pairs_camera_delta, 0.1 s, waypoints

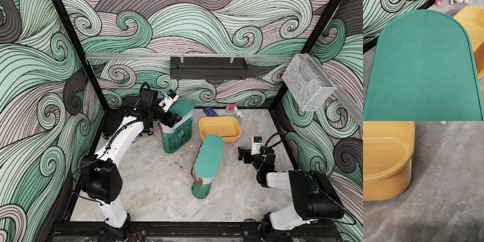R 360 149 949, -3 -39 92, 100 0 3, 93. L -41 -35 845, 57 -3 82, 70 54 -46, 88. Camera 884, 1 -65 -76

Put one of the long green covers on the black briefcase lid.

L: position x=+1 y=-23 z=-26 rotation rx=+0.3 ry=+0.4 rz=+0.0 grip=-6
